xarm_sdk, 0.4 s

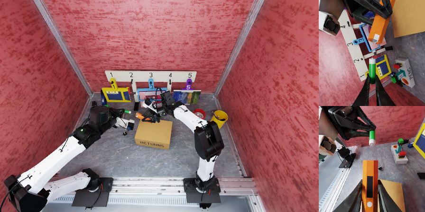R 317 29 226, -15 92 -37, 97 7 -23, 28. L 319 144 288, 84 -32 -43, -32 33 -89, 13. Camera -125 -63 881, 63 0 -77, 1 -100 0
right.set_servo_cartesian([316.8, 28.8, 226.0, -148.0, -64.4, 64.8])
right.set_gripper_position(247)
left.set_servo_cartesian([318.5, 144.4, 287.7, -115.8, 10.1, -115.7])
left.set_gripper_position(115)

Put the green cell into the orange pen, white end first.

right.set_servo_cartesian([316.9, 28.8, 226.1, -148.0, -64.4, 64.8])
right.set_gripper_position(0)
left.set_servo_cartesian([315.0, 120.5, 285.2, -111.9, 14.1, -114.9])
left.set_gripper_position(0)
